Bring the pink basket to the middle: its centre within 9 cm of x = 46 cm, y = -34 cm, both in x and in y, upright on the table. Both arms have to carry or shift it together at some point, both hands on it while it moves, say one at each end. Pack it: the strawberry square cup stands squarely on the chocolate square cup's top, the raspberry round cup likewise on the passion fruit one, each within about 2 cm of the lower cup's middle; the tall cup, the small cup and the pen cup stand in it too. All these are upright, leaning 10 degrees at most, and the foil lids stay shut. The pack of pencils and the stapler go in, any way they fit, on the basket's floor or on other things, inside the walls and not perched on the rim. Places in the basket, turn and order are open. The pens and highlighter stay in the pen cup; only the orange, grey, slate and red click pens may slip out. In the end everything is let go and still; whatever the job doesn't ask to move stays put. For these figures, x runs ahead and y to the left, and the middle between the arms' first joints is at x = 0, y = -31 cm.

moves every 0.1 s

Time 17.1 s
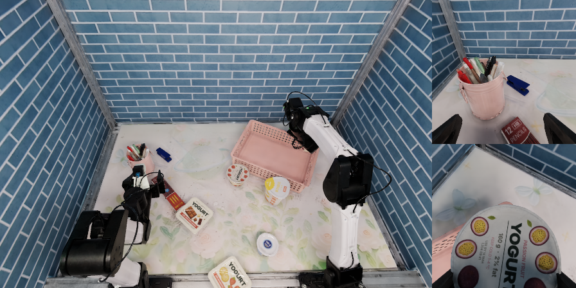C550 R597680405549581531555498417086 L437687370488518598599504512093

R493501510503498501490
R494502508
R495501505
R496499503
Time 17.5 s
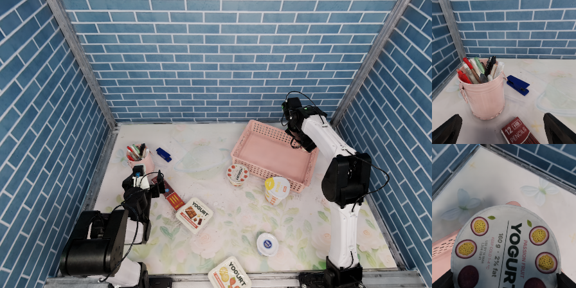C550 R596681407548581533557500418086 L437687370488518598599504512093

R498498501
hold
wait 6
R499507499
R497514499
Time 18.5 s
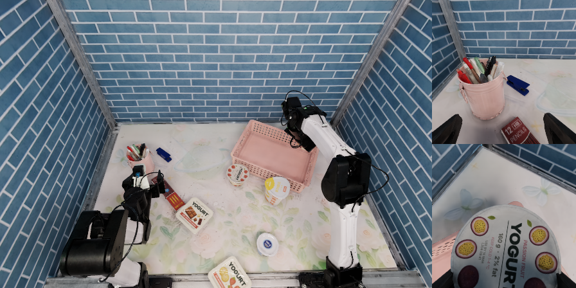C550 R595681408548581534557501418086 L437687370488518598599504512093

R497529499
R498540499
R499541500
R500527503
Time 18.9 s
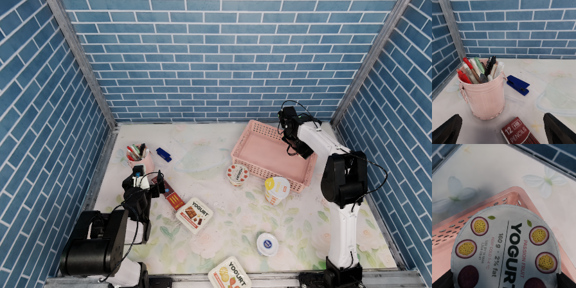C550 R595691406548582532557498418086 L437687370488518598599504512093

R499522506503501501490
R499521505503501501490
R500524502
R501525500
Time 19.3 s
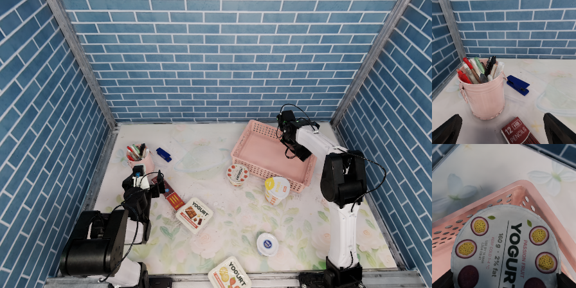C550 R594697407548581534558500418086 L437687370488518598599504512093

R500522500
R500518500
R501516499
R501516499
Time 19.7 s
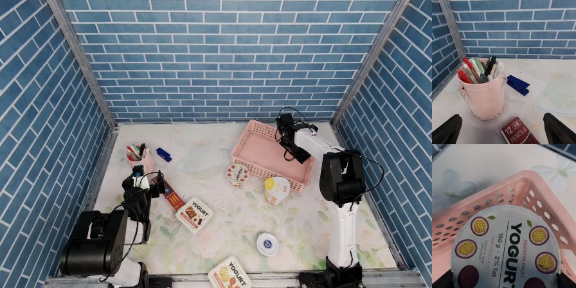C550 R594700408548581535558501418086 L437687370488518598599504512093

R501517498
R501517497
R501514497
R501510497
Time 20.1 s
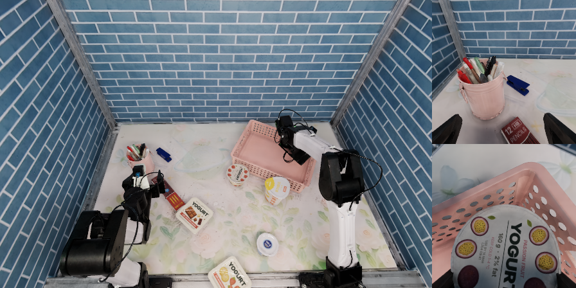C550 R594703408548581535558501418086 L437687370488518598599504512093

R501508497
R501508497
R501508496
R501507496
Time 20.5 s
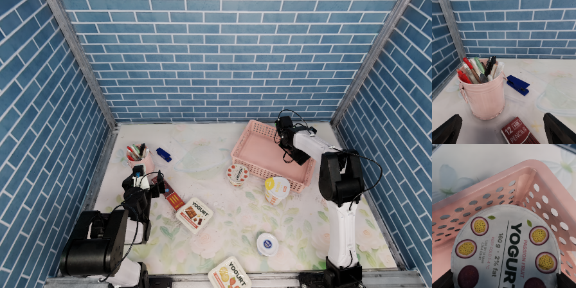C550 R594704408548581535558501418086 L437687370488518598599504512093

R501505497
R501503499
hold
hold
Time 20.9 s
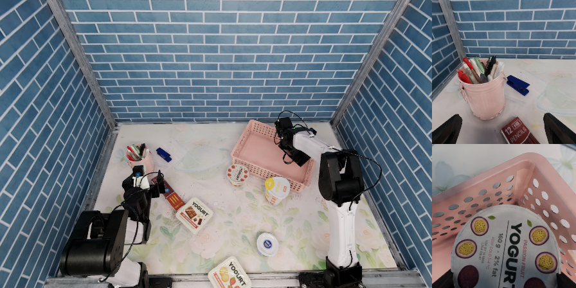C550 R594705407548581534557501418086 L437687370488518598599504512093

hold
R500500500500500500514
R500500500500500500507
R500500500500500500506
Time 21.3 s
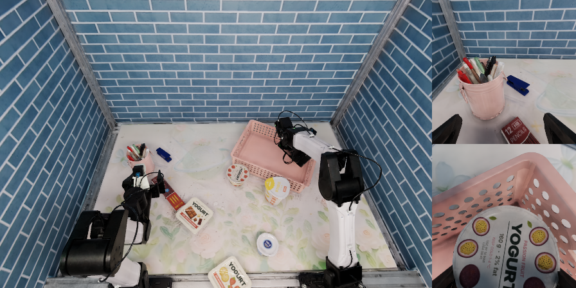C550 R594705408548581534557501418092 L437687370488518598599504512093

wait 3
R495496495
R490492492
R490475491
R491458490
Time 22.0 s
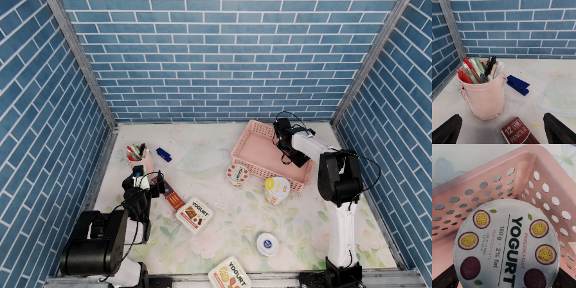C550 R592705406548582533557500418092 L437687370488518598599504512093

R479446486500497500495
R467438482501495501495
R448445471500491502491
R435457464499488502493
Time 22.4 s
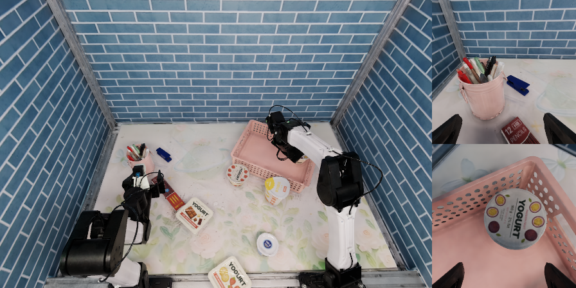C550 R583693403545582536561501421085 L437687370488518598599504512093

R431471459497487502494
R431480458496488502500
R434488457496489503500
R435491457496489503500
